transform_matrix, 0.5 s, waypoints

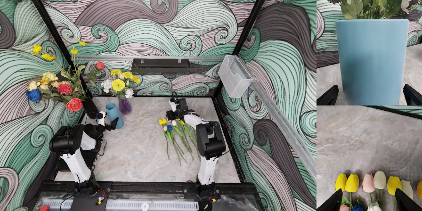R 478 -157 94, 59 33 -74, 40 -91 -9, 78. L 424 269 131, 90 -43 0, -43 -90 -1, 94. Camera -128 -65 886, 66 1 -75, 1 -100 0
right matrix: 0.705 0.400 0.585 0.478 0.242 -0.912 0.332 -0.157 0.667 -0.093 -0.740 0.094; gripper: 0.078
left matrix: -0.006 -0.430 0.903 0.424 -0.005 -0.903 -0.430 0.269 1.000 -0.007 0.003 0.131; gripper: 0.094

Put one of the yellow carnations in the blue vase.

right matrix: 0.428 0.509 0.747 0.476 0.158 -0.856 0.492 -0.064 0.890 -0.093 -0.447 0.132; gripper: 0.083
left matrix: 0.025 -0.445 0.895 0.383 -0.004 -0.895 -0.445 0.285 1.000 0.007 -0.024 0.132
